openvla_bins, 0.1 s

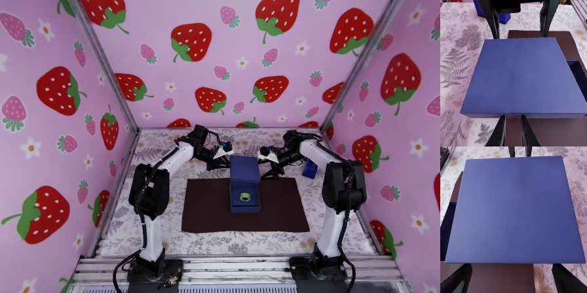R 187 106 891, -78 45 44, -1 -70 71, 88. L 32 81 882, 81 39 45, 0 76 -65, 16. Camera 882, 0 -64 -77

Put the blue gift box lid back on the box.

129 135 122 127 128 129 239 129 135 123 127 127 128 44
